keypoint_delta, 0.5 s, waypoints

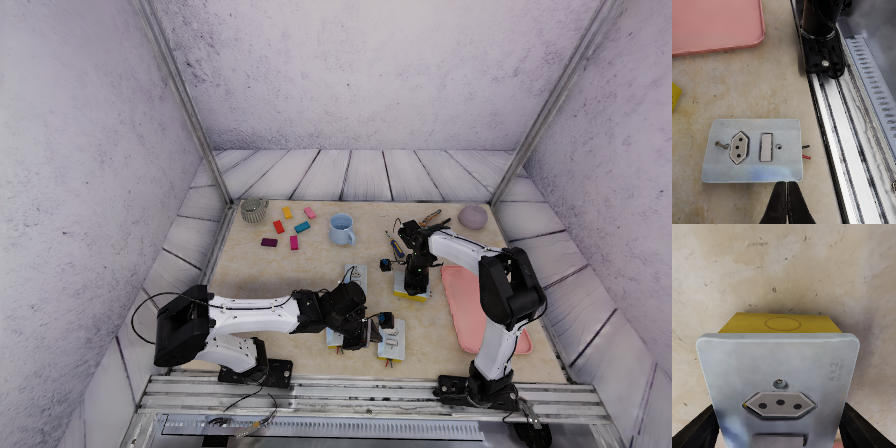R 249 837 467, 0 100 0, 21 0 98, 75. L 106 762 260, 75 65 -11, -15 0 -99, 0. Camera 890, 0 76 65, 100 0 0

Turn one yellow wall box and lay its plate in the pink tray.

R500500500510500511493500489 L500500500
